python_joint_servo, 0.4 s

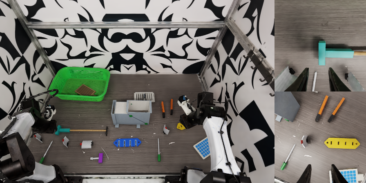R joints -10 69 63 -64 -14 -32, 261 -307 175, 38 18 -91, 42 -91 0, 32. L joints 25 85 53 -46 4 27, 261 409 63, 19 1 -98, -4 -100 -1, 34. Camera -108 -57 884, 62 -1 -79, -1 -100 1
right.servo_j([-0.176, 1.196, 1.094, -1.109, -0.245, -0.564])
right.gripper.move(0.032)
left.servo_j([0.437, 1.483, 0.931, -0.808, 0.077, 0.476])
left.gripper.move(0.034)

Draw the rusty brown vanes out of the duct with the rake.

left.servo_j([0.448, 1.462, 0.924, -0.858, 0.086, 0.464])
